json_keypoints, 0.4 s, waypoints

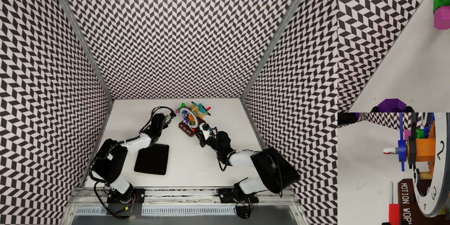R 327 -103 125, 71 66 -23, 68 -73 -1, 9. L 430 116 165, 92 -11 -37, -37 -56 -74, 24. Camera -120 56 881, 63 1 -78, 0 -100 -2
{"right": {"points": [241.6, -182.5, 153.6, 317.0, -92.2, 125.7, 336.7, -113.5, 125.3]}, "left": {"points": [319.9, 129.4, 210.3, 422.2, 103.5, 149.0, 438.6, 128.1, 181.8]}}

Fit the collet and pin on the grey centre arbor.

{"right": {"points": [241.6, -182.5, 153.7, 320.0, -95.5, 125.5, 333.6, -110.2, 125.2]}, "left": {"points": [312.3, 111.4, 191.0, 417.9, 62.2, 160.7, 424.1, 68.6, 178.6]}}
